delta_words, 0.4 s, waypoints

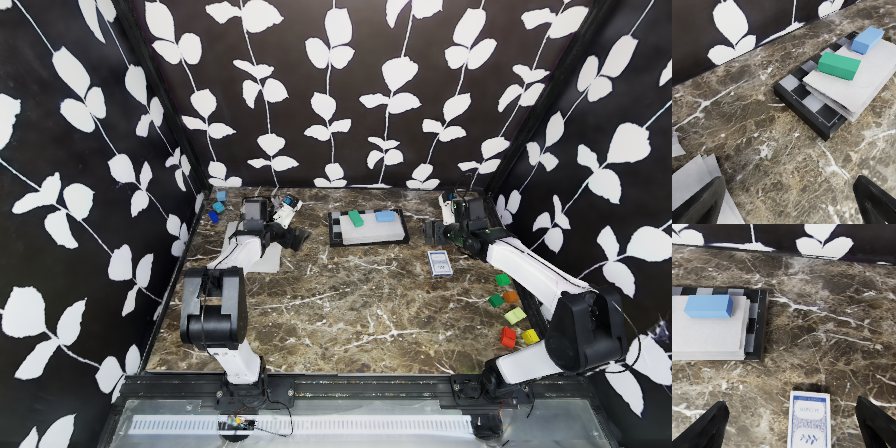R 327 721 554, -9 71 70, 99 0 13, 91. L -112 745 571, 51 59 63, 78 -1 -63, 92. Camera 885, 1 79 62, 100 -2 0

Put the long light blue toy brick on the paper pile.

done
